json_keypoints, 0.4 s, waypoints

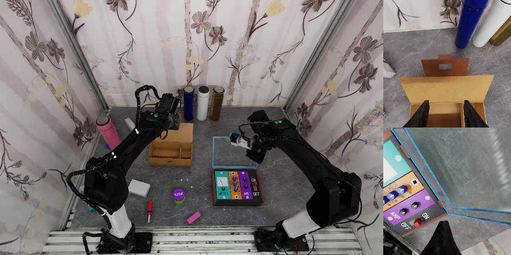R 296 -209 168, 14 6 -99, 87 -49 10, 2. L 453 143 219, 67 -6 -74, -9 -100 0, 45. Camera -116 62 882, 62 -2 -78, -1 -100 1
{"right": {"points": [279.2, -216.0, 286.3, 286.6, -203.9, 166.6, 306.0, -214.9, 168.8]}, "left": {"points": [372.3, 150.2, 308.2, 449.7, 111.0, 219.1, 455.4, 175.9, 219.4]}}

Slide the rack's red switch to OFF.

{"right": {"points": [241.6, -228.2, 247.4, 228.5, -229.0, 127.6, 251.1, -229.6, 127.2]}, "left": {"points": [372.2, 149.4, 308.1, 449.9, 111.4, 219.0, 455.2, 175.3, 219.4]}}
